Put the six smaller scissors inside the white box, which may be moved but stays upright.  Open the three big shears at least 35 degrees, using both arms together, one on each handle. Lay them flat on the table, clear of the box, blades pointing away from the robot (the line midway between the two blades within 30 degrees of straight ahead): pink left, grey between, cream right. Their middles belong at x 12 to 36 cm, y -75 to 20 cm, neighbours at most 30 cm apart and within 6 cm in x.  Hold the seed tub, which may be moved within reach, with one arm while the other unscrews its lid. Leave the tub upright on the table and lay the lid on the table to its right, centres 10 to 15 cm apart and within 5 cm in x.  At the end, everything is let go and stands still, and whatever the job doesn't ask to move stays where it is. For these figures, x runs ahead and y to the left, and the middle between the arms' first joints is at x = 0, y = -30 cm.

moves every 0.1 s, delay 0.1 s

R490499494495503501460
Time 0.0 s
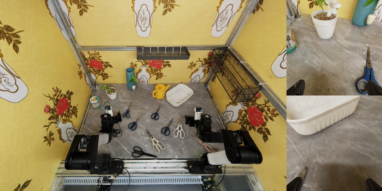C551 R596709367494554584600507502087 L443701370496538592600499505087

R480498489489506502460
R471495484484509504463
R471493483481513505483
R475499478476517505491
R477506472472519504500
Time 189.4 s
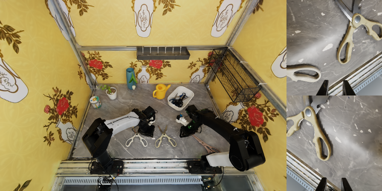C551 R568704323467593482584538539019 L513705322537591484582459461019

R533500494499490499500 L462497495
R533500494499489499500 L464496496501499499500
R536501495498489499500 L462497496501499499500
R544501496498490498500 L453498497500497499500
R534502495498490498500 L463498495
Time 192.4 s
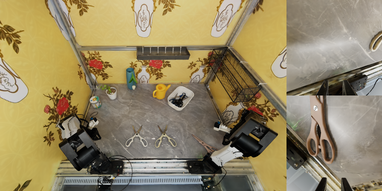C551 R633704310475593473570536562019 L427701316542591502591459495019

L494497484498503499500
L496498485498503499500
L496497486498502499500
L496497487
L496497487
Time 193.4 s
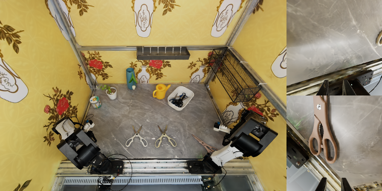C551 R633704310474593472569538562019 L422701312541591502591459496019

L504497493498502498500
L503498494
L502498496
L501499498
hold
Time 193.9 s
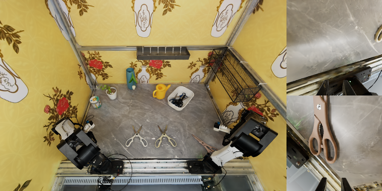C551 R633704310474593472569538562019 L423701310543590500590457495019

hold
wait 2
R497514497
R495526495
R495529495
R499527498
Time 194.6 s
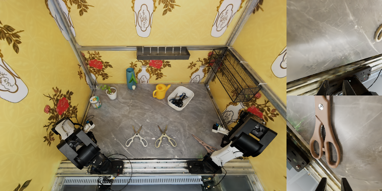C551 R630708307473592470568540562019 L423701310543590500590457495019

R502524500502500498500
R501523500
R502518500
R502514501
R502512500
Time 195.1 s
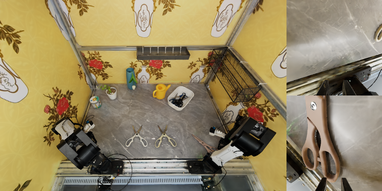C551 R629715306474592471568539562019 L423701310543590500590457495019

R500512499
R499513498
R499512498
R500512499
R500510499
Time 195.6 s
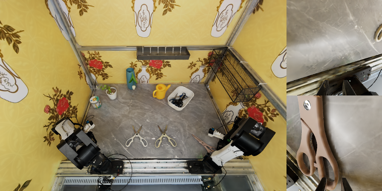C551 R628719306474592472568538562019 L423701310543590500590457495019

R500510499
R501507500
R501506500
R501504500
R501504500
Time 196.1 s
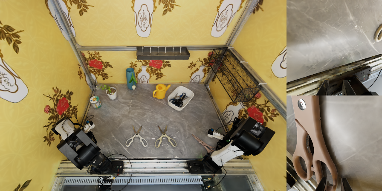C551 R628720305475593472568538562019 L423701310543590500590457495019

R500503499
R500503499
R500503499
R500502500
hold
hold
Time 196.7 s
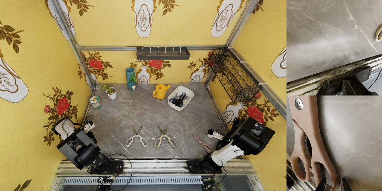C551 R628721305474592472568538562019 L423701310543590500590457495019

hold
R501501500500500500481
R500501500500500500481
R500500500500500500493
R500500500500500500494
R500500500500500500494
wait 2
R500491500
R500482500
R500466500
